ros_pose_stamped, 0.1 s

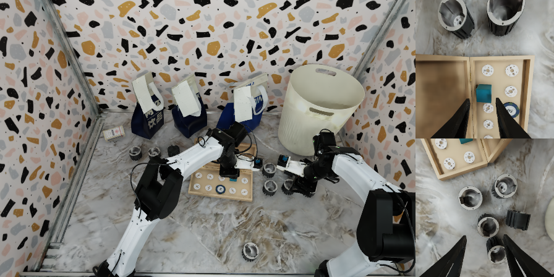R 329 -273 83, 20 27 -94, 90 -43 7, 64. L 383 -62 58, 10 -32 -94, -98 11 -15, 43. Camera -109 53 868, 63 -1 -78, 0 -100 2
right_pose: {position: {x: 0.3294, y: -0.2727, z: 0.0826}, orientation: {x: -0.829, y: -0.532, z: -0.160, w: 0.059}}
right_gripper: {position: 0.0645}
left_pose: {position: {x: 0.3831, y: -0.0617, z: 0.0582}, orientation: {x: 0.648, y: -0.742, z: 0.157, w: 0.067}}
left_gripper: {position: 0.0428}

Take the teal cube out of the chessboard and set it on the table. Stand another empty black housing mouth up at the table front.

right_pose: {position: {x: 0.3384, y: -0.2733, z: 0.0807}, orientation: {x: -0.824, y: -0.535, z: -0.176, w: 0.064}}
right_gripper: {position: 0.0646}
left_pose: {position: {x: 0.3836, y: -0.0620, z: 0.0586}, orientation: {x: 0.647, y: -0.743, z: 0.159, w: 0.065}}
left_gripper: {position: 0.0419}
